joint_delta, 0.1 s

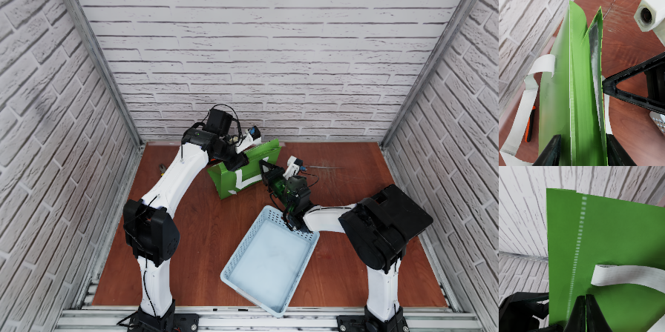R joints 36 116 60 59 3 82, 467 14 195, 85 53 5, 12 -9 -99, 0. L joints -20 114 115 -55 16 38, 464 83 230, 43 -46 -77, -85 -49 -19, 40. Camera -103 59 886, 63 0 -78, 1 -100 1

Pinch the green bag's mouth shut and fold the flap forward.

R498499496501495500500 L503493523575500504501
